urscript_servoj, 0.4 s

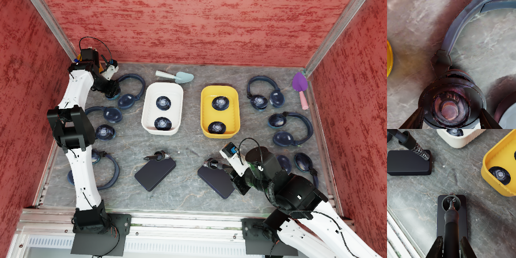R joints 43 47 51 -54 -4 -4, 167 -135 204, 42 48 -77, 75 -66 0, 16. L joints 9 145 131 -57 5 29, 563 374 43, 33 -3 -94, -35 -93 -10, 60. Camera -26 -18 901, 43 0 -90, 3 -100 1
servoj([0.7485, 0.8286, 0.8948, -0.9390, -0.0693, -0.0668]) # right
rq_move(211) # right
servoj([0.1567, 2.5287, 2.2916, -0.9942, 0.0799, 0.5104]) # left
rq_move(86) # left

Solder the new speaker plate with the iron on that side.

servoj([0.7641, 0.8264, 0.8923, -0.9342, -0.0623, -0.0637]) # right
rq_move(255) # right
servoj([0.1549, 2.4708, 2.2901, -0.9950, 0.0787, 0.5086]) # left
rq_move(82) # left
